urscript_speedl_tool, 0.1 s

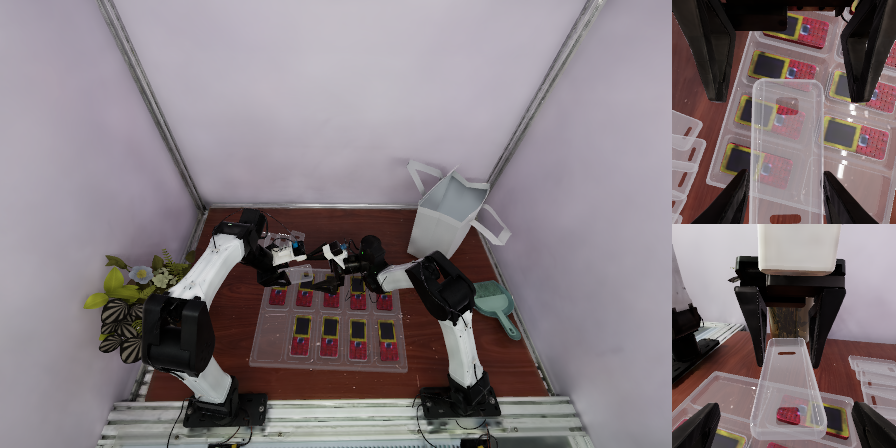R -50 741 446, -98 0 -22, -22 0 98, 94. L -123 737 433, 51 85 9, 21 -2 -98, 52. Camera 903, 2 76 65, 100 -3 0

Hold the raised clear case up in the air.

speedl(in_tool([0.001, -0.001, 0.010, 0.00, 0.00, 0.00]), a=5) # right
rq_move(1) # right
speedl(in_tool([0.000, 0.000, 0.000, 0.00, 0.00, 0.00]), a=5) # left
rq_move(121) # left
